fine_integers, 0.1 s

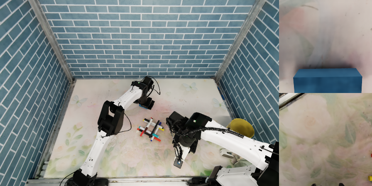R 142 -150 138, -1 0 -100, 46 89 0, 24. L 473 16 33, 23 -12 -97, -48 -88 0, 89. Camera -117 61 880, 63 -2 -77, -1 -100 1
14223,-14975,13843,-7411,-30465,35,2356,47293,1649,3331,29604,-7480,3874,8873

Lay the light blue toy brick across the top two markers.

14224,-14968,13816,-7402,-30461,43,2340,47753,1465,1470,29689,-7366,3745,8930
